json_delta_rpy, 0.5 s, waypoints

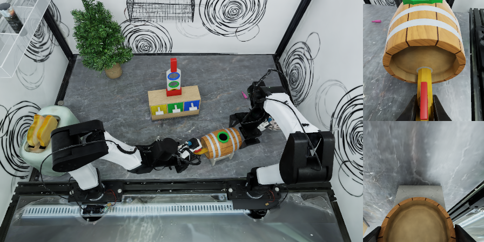R 186 -243 108, -10 32 -94, -95 -32 -1, 91. L 130 -84 67, 30 -81 -51, -94 -35 1, 18. Camera -199 -8 881, 51 -2 -86, -2 -100 1

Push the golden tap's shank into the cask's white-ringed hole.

{"right": {"position": {"x": -1.2, "y": 1.6, "z": -2.8}, "rotation": {"roll": 0.3, "pitch": 0.6, "yaw": 0.1}, "grip": 0.53}, "left": {"position": {"x": 5.4, "y": -15.7, "z": -0.5}, "rotation": {"roll": 0.3, "pitch": 0.2, "yaw": -0.1}, "grip": 0.00}}
